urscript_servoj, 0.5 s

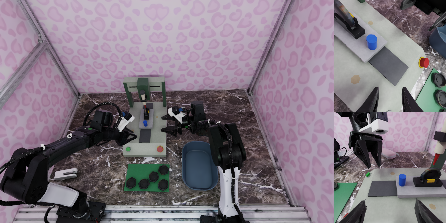R joints 17 123 74 16 -76 -32, 396 -10 136, -9 99 -13, 100 9 -2, 68. L joints -14 82 46 -14 29 14, 327 134 120, 41 -62 -67, -68 -70 23, 35. Camera -123 -116 898, 62 10 -78, 12 -99 -3
servoj([0.2958, 2.1440, 1.2886, 0.2782, -1.3239, -0.5539]) # right
rq_move(72) # right
servoj([-0.2408, 1.4242, 0.8049, -0.2472, 0.5119, 0.2385]) # left
rq_move(161) # left

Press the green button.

servoj([-0.4962, 1.2600, 0.7224, -0.3669, -0.0928, -0.2347]) # left
rq_move(158) # left
